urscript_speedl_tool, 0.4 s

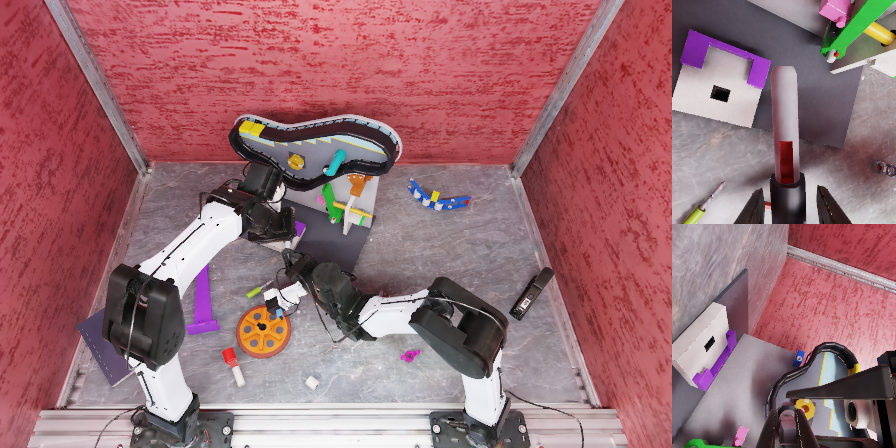R -86 816 478, -62 19 76, -37 -93 -6, 9. L -92 801 526, 34 88 33, 94 -34 -7, 34. Camera 962, 2 82 57, 100 -3 0

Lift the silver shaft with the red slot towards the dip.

speedl(in_tool([0.000, -0.001, 0.001, 0.00, 0.00, 0.00]), a=5) # right
rq_move(255) # right
speedl(in_tool([0.000, 0.000, 0.000, 0.00, 0.00, 0.00]), a=5) # left
rq_move(158) # left
